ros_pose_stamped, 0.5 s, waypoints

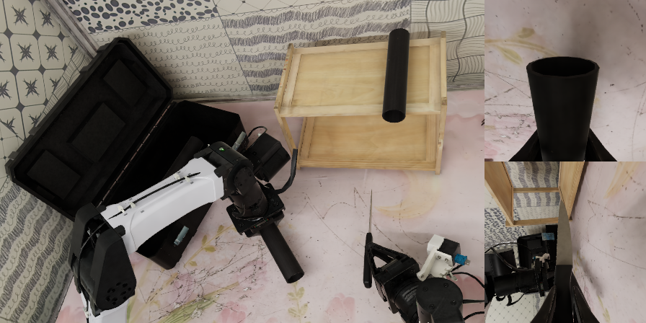R 290 -148 102, 76 61 -23, -19 -12 -97, 18. L 350 73 60, 1 1 -100, 60 -80 0, 38. Camera 0 -205 866, 50 36 -79, 19 -93 -30
right_pose: {position: {x: 0.2900, y: -0.1479, z: 0.1016}, orientation: {x: -0.702, y: 0.348, z: -0.263, w: 0.563}}
right_gripper: {position: 0.0184}
left_pose: {position: {x: 0.3498, y: 0.0727, z: 0.0601}, orientation: {x: -0.949, y: -0.314, z: -0.008, w: 0.001}}
left_gripper: {position: 0.0381}

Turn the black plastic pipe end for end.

right_pose: {position: {x: 0.2896, y: -0.1479, z: 0.1014}, orientation: {x: -0.704, y: 0.346, z: -0.264, w: 0.561}}
right_gripper: {position: 0.0000}
left_pose: {position: {x: 0.3303, y: 0.0838, z: 0.0332}, orientation: {x: -0.748, y: -0.664, z: 0.006, w: 0.001}}
left_gripper: {position: 0.0000}
